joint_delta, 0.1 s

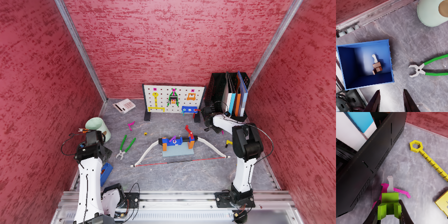R joints 14 117 80 -40 43 70, 432 -317 63, 32 -64 -70, -88 -48 3, 23. L joints 19 53 51 -70 -11 -44, 162 395 149, 23 27 -93, 89 -45 9, 35. Camera -111 64 879, 63 -2 -77, -1 -100 2

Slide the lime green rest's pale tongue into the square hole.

R546454505453517485477 L486481507510532556499
